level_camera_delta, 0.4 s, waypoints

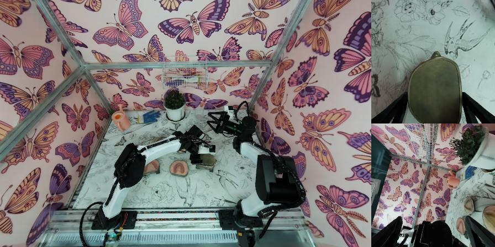R 122 521 462, -88 -7 47, 5 97 24, 95. L 99 725 338, 60 79 -10, -17 1 -98, 83. Camera 798, -1 77 64, 100 1 0

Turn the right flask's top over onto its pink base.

R500500500 L497523503500499505477
